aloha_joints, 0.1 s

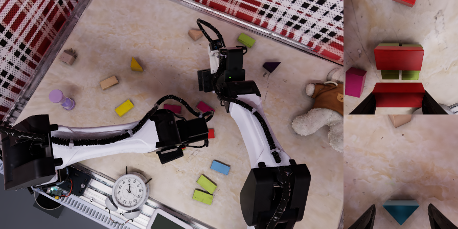R joints 30 134 105 -27 -4 -5, 501 -8 56, 45 33 -83, 58 -81 -1, 73. L joints -52 110 79 -58 -1 -8, 222 30 57, -1 0 -100, -69 -72 0, 60. Camera 162 -9 766, 21 9 -97, 42 -91 1
[-0.899, 1.927, 1.374, -1.007, -0.017, -0.136, 0.63, 0.515, 2.342, 1.833, -0.470, -0.069, -0.090, 0.78]

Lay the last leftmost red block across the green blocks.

[-0.906, 1.925, 1.371, -1.004, -0.024, -0.126, 0.52, 0.515, 2.342, 1.833, -0.470, -0.069, -0.090, 0.78]
